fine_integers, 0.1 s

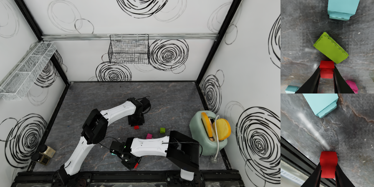R 87 -17 23, 0 0 -100, 80 -60 0, 31. L 318 -37 21, 0 1 -100, 14 -99 -1, 31. Camera -119 -55 881, 64 -1 -77, -1 -100 1
8730,-1730,2315,28054,14121,-37,3069,31755,-3736,2137,-31287,-2130,26,3062

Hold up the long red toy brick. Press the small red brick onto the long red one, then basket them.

8722,-1758,2297,28025,14120,-41,0,31753,-3734,2133,-31288,-2106,28,0
